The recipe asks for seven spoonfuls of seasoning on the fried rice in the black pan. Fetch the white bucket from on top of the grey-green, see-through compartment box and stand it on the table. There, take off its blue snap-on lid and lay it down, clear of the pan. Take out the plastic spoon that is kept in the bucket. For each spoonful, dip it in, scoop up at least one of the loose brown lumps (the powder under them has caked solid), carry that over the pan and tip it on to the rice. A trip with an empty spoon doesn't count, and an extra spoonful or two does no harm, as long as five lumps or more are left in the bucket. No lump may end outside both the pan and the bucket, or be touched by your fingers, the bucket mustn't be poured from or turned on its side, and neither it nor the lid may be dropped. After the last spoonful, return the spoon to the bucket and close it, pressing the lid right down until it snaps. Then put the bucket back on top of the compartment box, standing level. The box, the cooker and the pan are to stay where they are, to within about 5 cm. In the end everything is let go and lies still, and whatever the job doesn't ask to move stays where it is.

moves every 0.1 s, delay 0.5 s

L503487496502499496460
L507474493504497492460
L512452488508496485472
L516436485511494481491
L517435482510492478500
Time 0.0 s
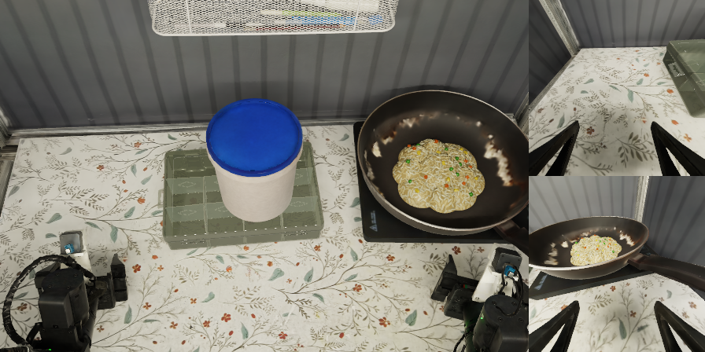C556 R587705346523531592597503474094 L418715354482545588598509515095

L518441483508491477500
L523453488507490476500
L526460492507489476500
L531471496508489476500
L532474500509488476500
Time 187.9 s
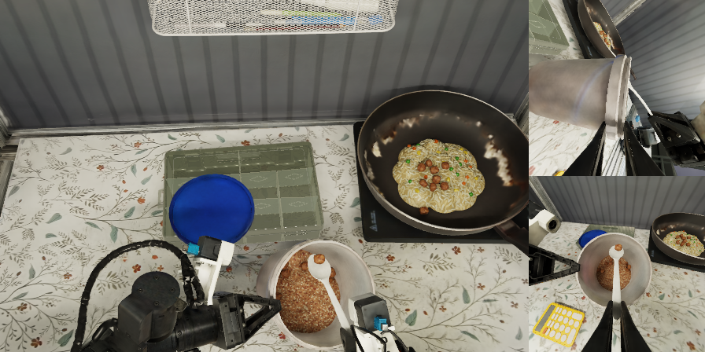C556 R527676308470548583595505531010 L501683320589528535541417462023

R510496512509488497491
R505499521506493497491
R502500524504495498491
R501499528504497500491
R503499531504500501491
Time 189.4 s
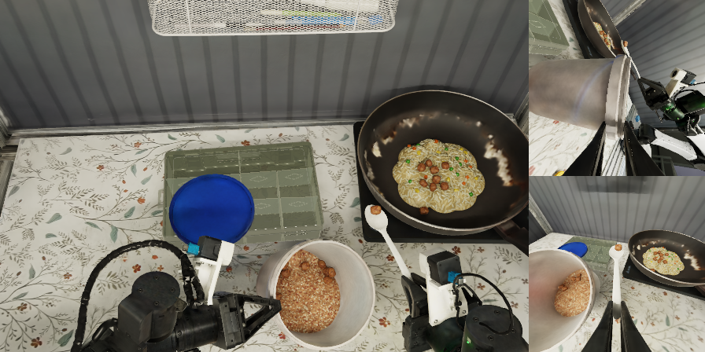C556 R551682334473538589596501528010 L501683320590528535541417462023

R516483547506508500491
R516485545502509499491
R516488542496509499491
R516492540491509499491
R517501536485509499491
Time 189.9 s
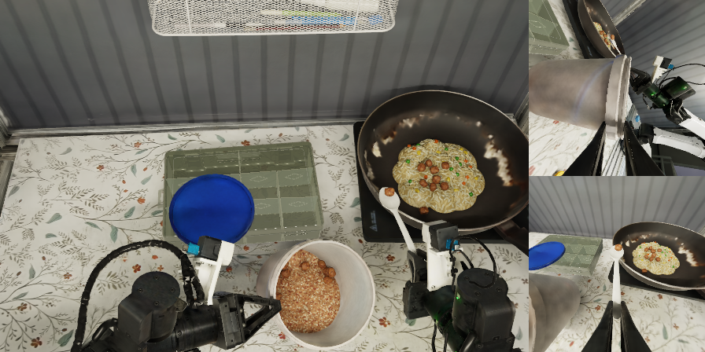C556 R557689349483541590598501518010 L501683320590528535541417462023

R518510533481510499491
R513513519483519520491
R508514506487528540491
R505512496491537556491
R504507497494542564491
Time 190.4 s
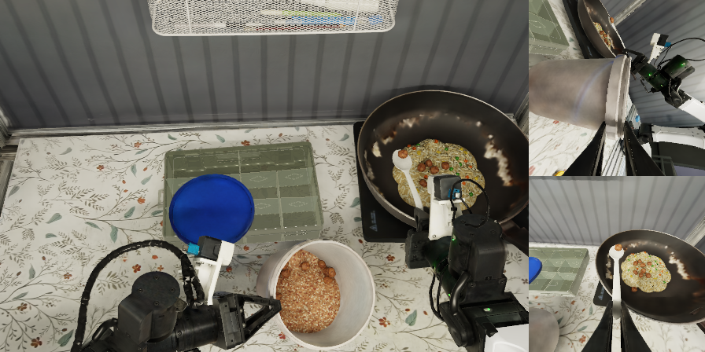C556 R561684364491544589599500510010 L501683320590528535541417462023

R503503500496545568491
R503501501497546570491
R503500502498546571491
R502500502498547571491
R502500502498534551491
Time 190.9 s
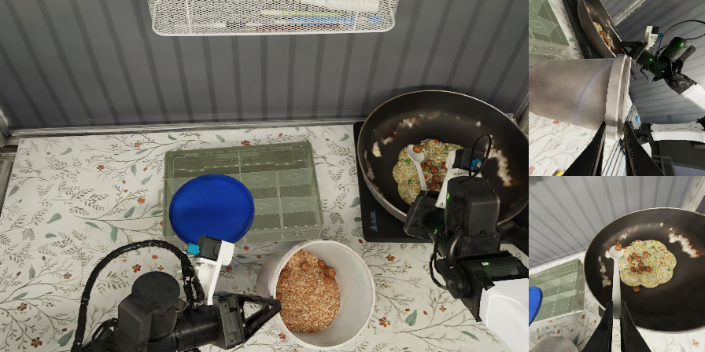C556 R563688369496555583584547473009 L501683320590528535541417462023

R502500502498521532491
R502499502499499497491
R502499502499481469491
R502499502500468449491
R502499502500461438491
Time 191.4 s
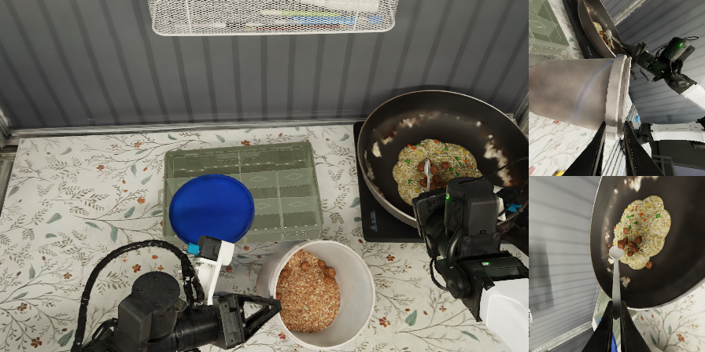C556 R563688369497555583513583445010 L501683320590528535541417462023

R498496496500466448491
R494493490500474462491
R488487480500478472491
R484481471501479476491
R479478465501478477491
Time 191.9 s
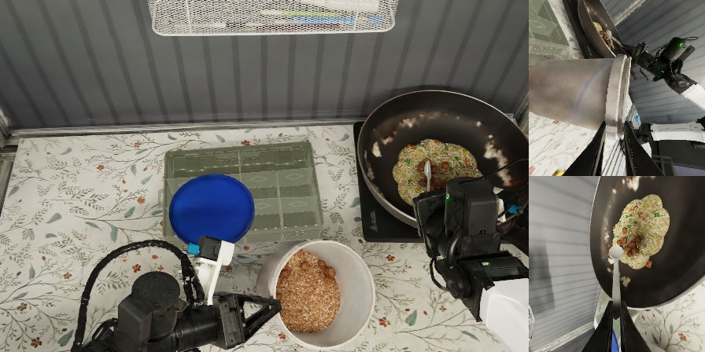C556 R564688369497556583551573453009 L501683320590528535541417462023

R478480464500478478491
R479484465498479478491
R481488464497479478491
R481490461497479478491
R482488459498478479491
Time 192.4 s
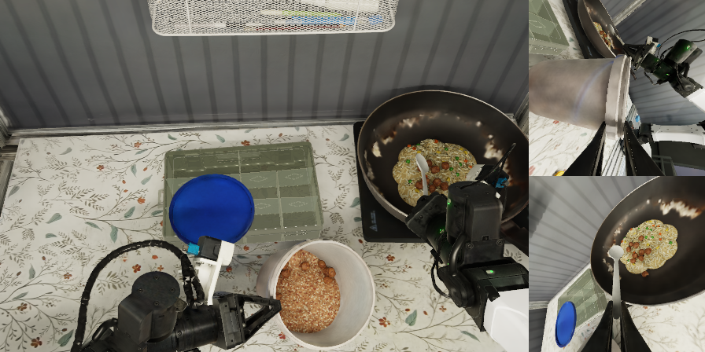C556 R560682362494554584580553472010 L501683320590528535541417462023

R483487456499478481491
R484489454498478482491
R488496463497483486491
R487498462497483486491
R487497461497482486491
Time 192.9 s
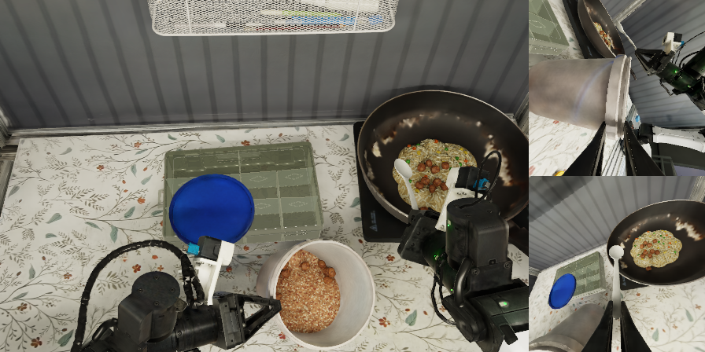C556 R552672349485554583595531497010 L501683320590528535541417462023

R488496465497483488491
R488491462498483489491
R487489461499482489491
R487487465499483490491
R489486462500484492491
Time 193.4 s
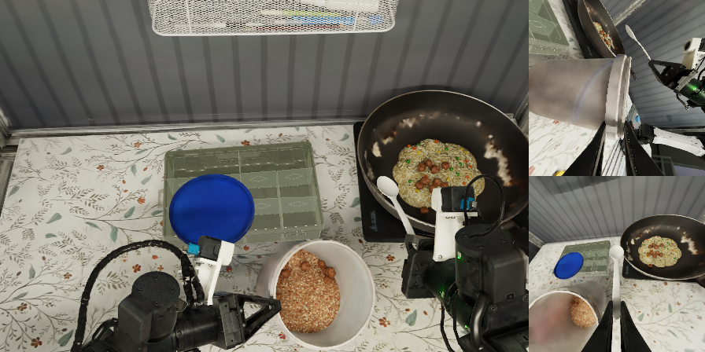C556 R548667335477556579597515518010 L501683320590528535541417462023

R490489458499484493491
R491494460498486494491
R490500458496486494491
R489506457494486494491
R492508468494489495491
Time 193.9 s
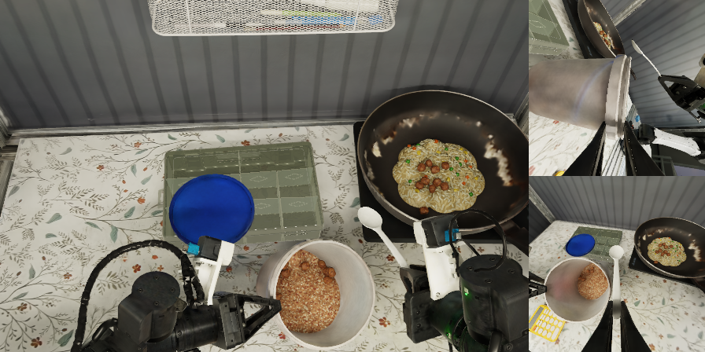C556 R544664324469558575594505535010 L501683320590528535541417462023

R490516485491493492491
R486526501488495490491
R479531510487495488491
R477534516486496488491
R484519511492498492491
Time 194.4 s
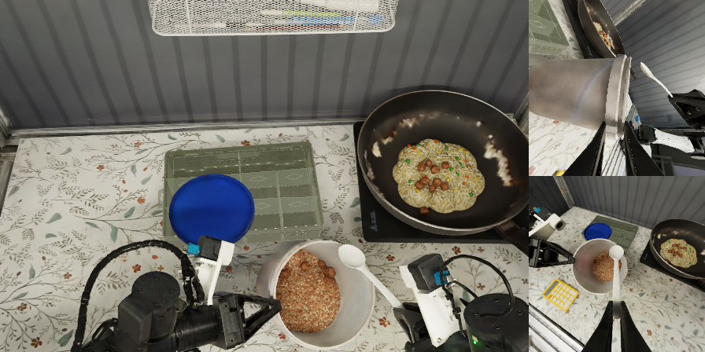C556 R539663308459562567586501552010 L501683320590528535541417462023

R484513512494498494491
R483509514496498495491
R483510515495498495491
R486513513496498495491
R489510510498499497491
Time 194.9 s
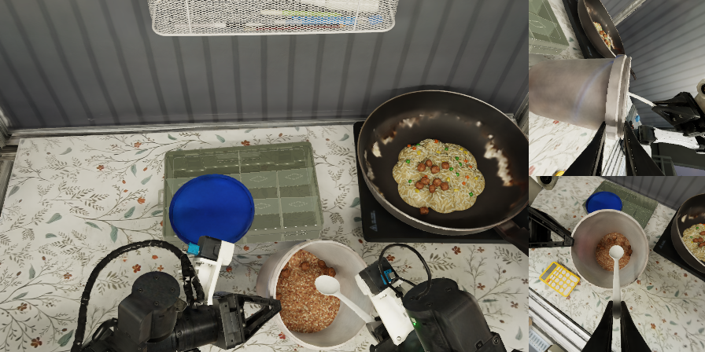C556 R532678311466579551582499557010 L501683320590528535541417462023

R490508509
R491505508500499499491
R493506507
R494508505
R495509504
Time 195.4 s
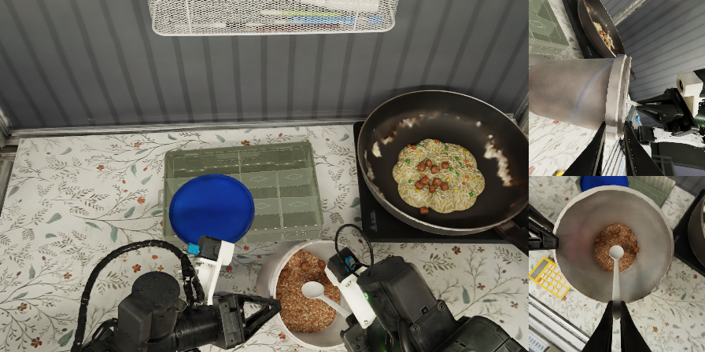C556 R527685316471585545581497558010 L501683320590528535541417462023

R496510503
R497513502
R498515502
R498513500
R499510499
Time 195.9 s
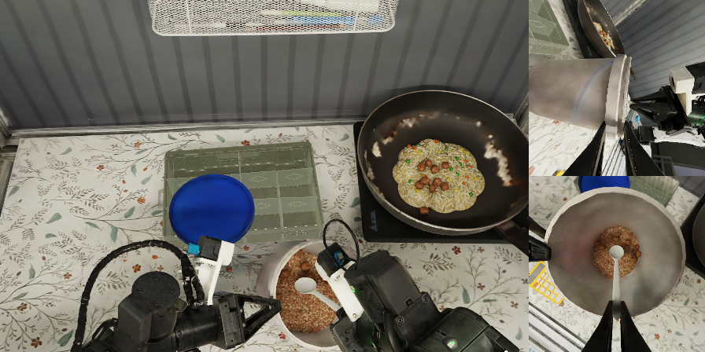C556 R525686318470584546581497558010 L501683320590528535541417462023

R500507499
R500507498
R501507498498499498491
R501507497
R501505498
